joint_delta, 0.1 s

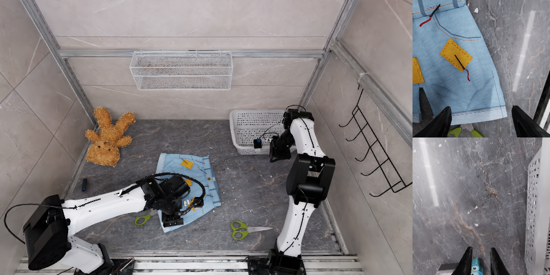R joints -10 120 110 -81 -11 -96, 399 -346 133, 1 20 -98, 100 -9 -1, 23. L joints -53 87 58 -47 1 31, 180 51 88, 13 -20 -97, -99 -11 -11, 74. Camera -120 -49 883, 65 -1 -76, -1 -100 1

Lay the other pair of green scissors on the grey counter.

R500500500500500500499 L581406419518533601502
